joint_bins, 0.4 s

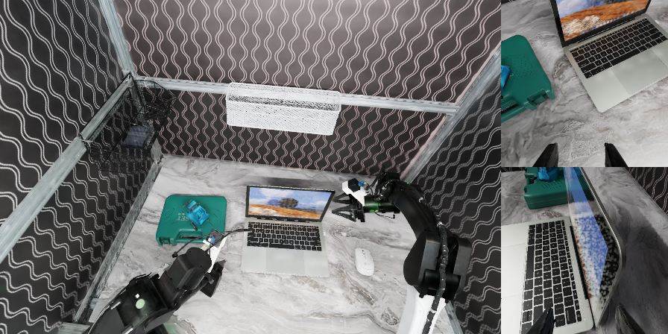R joints -4 127 109 -65 -63 -81, 459 -195 154, 12 89 -45, 99 -16 -4, 49. L joints -44 40 44 -46 -14 -12, 200 173 203, 69 -31 -65, -42 -91 -1, 37. Camera -60 76 876, 67 5 -74, 11 -99 3

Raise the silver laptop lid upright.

121 108 95 166 132 157 136 128 128 128 128 128 128 99
